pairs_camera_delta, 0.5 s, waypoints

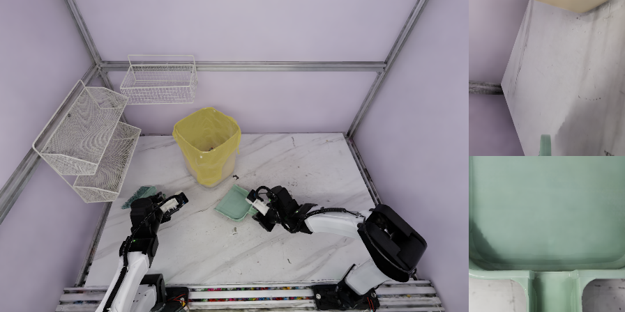R 87 227 913, -53 20 83, 57 -65 51, 24. L -263 145 848, -5 -42 90, 38 83 41, 8. Camera 893, 1 -63 -77

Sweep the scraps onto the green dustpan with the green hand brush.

R: position x=+0 y=+2 z=+0 rotation rx=-0.9 ry=+0.3 rz=-0.2 grip=-24 | L: position x=+0 y=+0 z=+0 grip=-8
